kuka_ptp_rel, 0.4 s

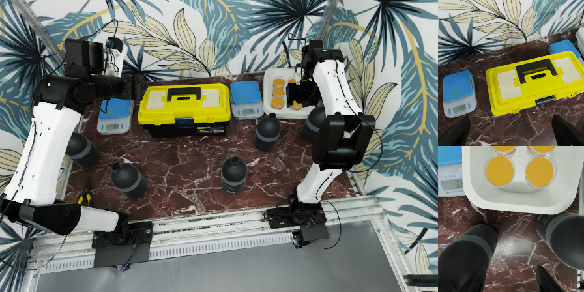R joints -9 96 95 -76 -1 -1, 350 -353 202, 22 -1 -98, -12 -99 -2, 52. L joints -19 79 100 -60 0 0, 351 190 368, 73 -24 -64, -31 -95 0, 86. Camera -181 -28 852, 51 -4 -86, -10 -99 -2

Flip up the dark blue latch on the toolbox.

R: PTP_REL {A1 -0.04, A2 9.35, A3 2.90, A4 1.66, A5 0.81, A6 2.54}
R: GRIP(52.8)
L: GRIP(86.2)
